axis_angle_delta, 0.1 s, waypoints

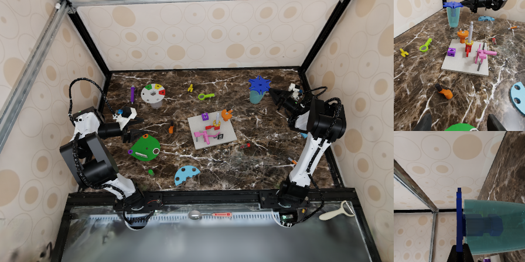R 489 -312 122, 76 65 0, -1 1 -100, 6. L 273 275 183, 33 -86 -39, -93 -37 2, 58. Camera -150 43 923, 47 1 -88, -2 -100 -2

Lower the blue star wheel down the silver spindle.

right position: -0.1 0.0 3.4; rotation: 0.30 0.95 0.01 0.2; gripper: 0.0
left position: 1.3 -2.5 1.3; rotation: -0.31 -0.63 0.71 1.7; gripper: 5.8
